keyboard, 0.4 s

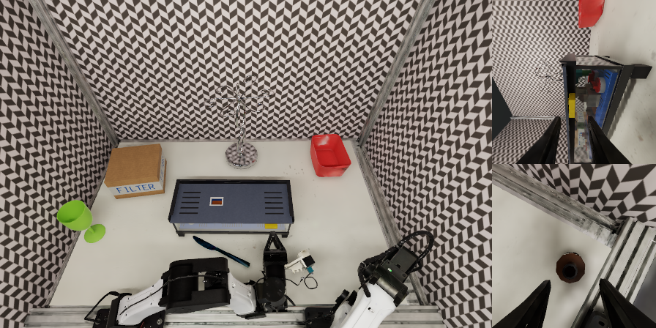R 402 819 216, 44 87 24, 49 -1 -87, 68. L 80 773 329, 1 0 100, 1 100 0, 35. Camera 889, 0 78 63, 100 1 0

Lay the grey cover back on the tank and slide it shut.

R> s1 L> x1
